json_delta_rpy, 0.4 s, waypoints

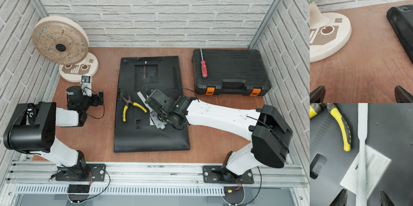R 222 -18 102, 41 26 -88, 55 -84 1, 39. L 379 313 57, 88 -1 -48, -7 -99 -11, 89. Camera -136 -18 824, 50 2 -86, 2 -100 -1

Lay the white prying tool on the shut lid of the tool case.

{"right": {"position": {"x": 9.8, "y": 9.4, "z": -39.8}, "rotation": {"roll": 0.2, "pitch": -0.3, "yaw": 0.4}}, "left": {"position": {"x": 0.1, "y": 0.0, "z": 0.1}}}
